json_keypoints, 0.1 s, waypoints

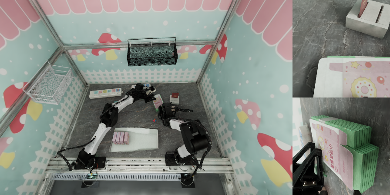R 373 -206 68, 80 18 -58, -57 -11 -82, 25. L 509 -159 44, 21 -84 -49, -97 -24 1, 34. Camera -152 -93 922, 60 0 -80, -3 -100 -2
{"right": {"points": [277.6, -227.7, 137.9, 385.9, -203.7, 87.0, 360.1, -208.5, 50.0]}, "left": {"points": [484.2, -57.7, 103.3, 482.8, -165.6, 44.2, 535.1, -152.7, 43.9]}}

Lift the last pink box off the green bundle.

{"right": {"points": [275.5, -227.3, 121.1, 382.5, -203.1, 67.4, 355.6, -209.1, 30.6]}, "left": {"points": [484.7, -58.8, 101.3, 483.0, -165.6, 40.5, 534.7, -152.6, 39.6]}}
